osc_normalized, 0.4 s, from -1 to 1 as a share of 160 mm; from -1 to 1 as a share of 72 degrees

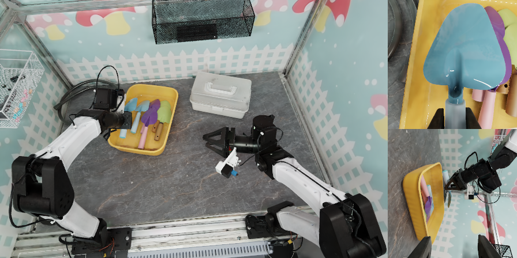R 253 -90 204, 26 95 -18, 5 18 98, 49. L 424 227 117, 52 -8 -85, -14 -99 1, 20. Camera -82 -26 845, 52 -2 -85, -8 -100 -2

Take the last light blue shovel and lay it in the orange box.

[-0.001, -0.001, 0.003, 0.000, 0.000, 0.000, -0.08, -0.002, -0.003, 0.000, 0.001, 0.002, 0.000, 1.00]
